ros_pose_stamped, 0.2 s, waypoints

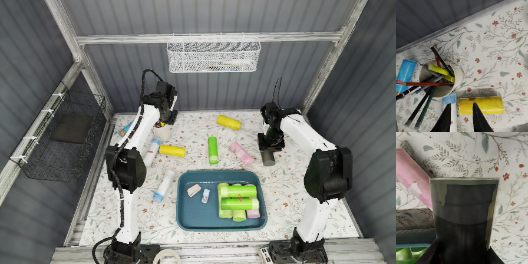R 379 -248 135, 10 -2 -100, -8 -100 1, 42. L 530 190 197, 51 -2 -86, -31 -93 -17, 24. Camera -123 50 893, 63 0 -78, -2 -100 -2
right_pose: {position: {x: 0.3792, y: -0.2481, z: 0.1351}, orientation: {x: 0.998, y: -0.042, z: 0.048, w: 0.009}}
right_gripper: {position: 0.0422}
left_pose: {position: {x: 0.5300, y: 0.1903, z: 0.1965}, orientation: {x: -0.947, y: 0.177, z: -0.264, w: 0.041}}
left_gripper: {position: 0.0243}

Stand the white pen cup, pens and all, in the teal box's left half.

right_pose: {position: {x: 0.3484, y: -0.2211, z: 0.1528}, orientation: {x: 0.997, y: -0.041, z: 0.070, w: 0.001}}
right_gripper: {position: 0.0242}
left_pose: {position: {x: 0.5408, y: 0.1981, z: 0.1832}, orientation: {x: -0.952, y: 0.175, z: -0.250, w: 0.040}}
left_gripper: {position: 0.0231}
